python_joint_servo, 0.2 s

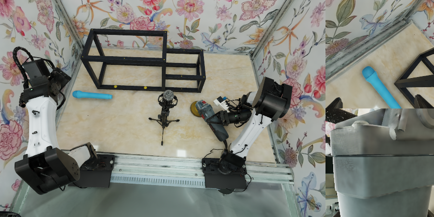R joints -26 122 54 -79 -55 -76, 210 -251 51, -9 94 -32, 28 -29 -92, 78. L joints 24 61 56 -36 -5 -30, 289 450 241, 66 39 -64, 70 -63 33, 79. Camera -155 -19 848, 48 1 -88, 3 -100 1
right.servo_j([-0.448, 2.132, 0.948, -1.377, -0.957, -1.333])
right.gripper.move(0.078)
left.servo_j([0.412, 1.062, 0.977, -0.622, -0.084, -0.523])
left.gripper.move(0.079)

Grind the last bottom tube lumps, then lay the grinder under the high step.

right.servo_j([-0.460, 2.108, 0.953, -1.365, -0.923, -1.315])
right.gripper.move(0.079)
left.servo_j([0.347, 1.051, 0.973, -0.608, -0.112, -0.586])
left.gripper.move(0.077)
